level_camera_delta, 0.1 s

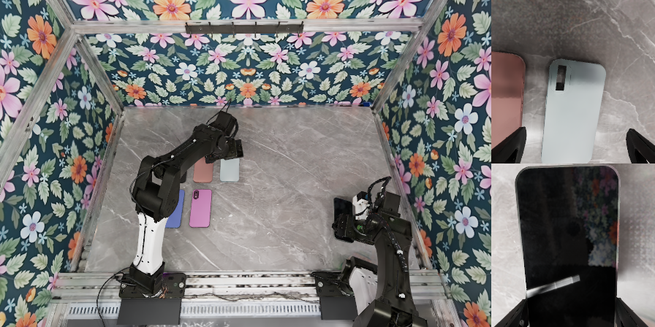R 317 889 280, -22 92 31, 94 29 -17, 72. L -78 900 571, 14 94 32, 98 -18 11, 94. Camera 970, -1 86 51, 100 1 0

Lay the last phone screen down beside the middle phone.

R474476527510505515484 L504470503507496482501
